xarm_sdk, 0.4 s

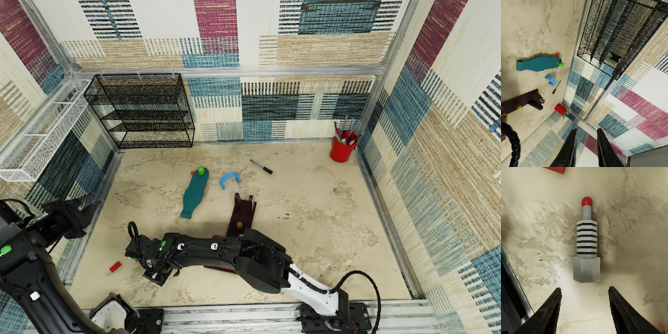R 145 229 51, 13 37 -92, 92 -39 -2, 53. L 230 335 339, 87 -31 -38, 47 30 83, 21. Camera -122 -65 881, 63 0 -77, -3 -100 -2
right.set_servo_cartesian([145.0, 229.4, 51.4, -178.6, -23.1, 66.3])
right.set_gripper_position(488)
left.set_servo_cartesian([229.5, 335.3, 339.4, 114.4, 24.2, 81.1])
left.set_gripper_position(193)

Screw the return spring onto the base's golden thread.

right.set_servo_cartesian([150.5, 238.6, 50.1, -179.5, -24.7, 65.6])
right.set_gripper_position(491)
left.set_gripper_position(185)
